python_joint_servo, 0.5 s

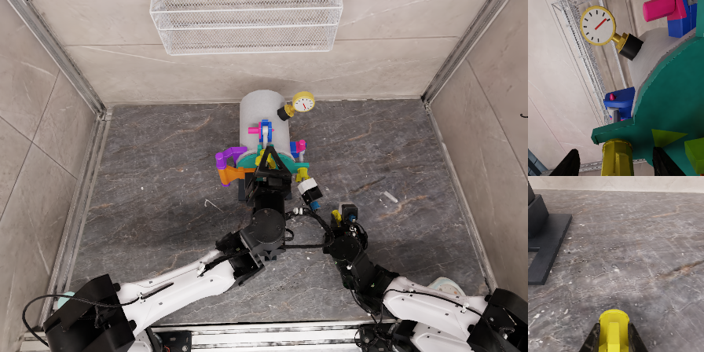R joints 45 77 13 31 40 22, 288 -176 74, 91 -1 -42, 0 -100 1, 21. L joints -57 94 55 43 -58 110, 350 14 292, 100 0 2, 2 27 -96, 54. Camera 33 30 838, 45 -2 -89, -4 -100 0
right.servo_j([0.782, 1.344, 0.231, 0.543, 0.691, 0.384])
right.gripper.move(0.021)
left.servo_j([-0.999, 1.636, 0.965, 0.743, -1.017, 1.914])
left.gripper.move(0.054)

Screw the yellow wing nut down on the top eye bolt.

right.gripper.move(0.010)
left.servo_j([-0.996, 1.622, 0.954, 0.731, -1.002, 0.716])
left.gripper.move(0.055)
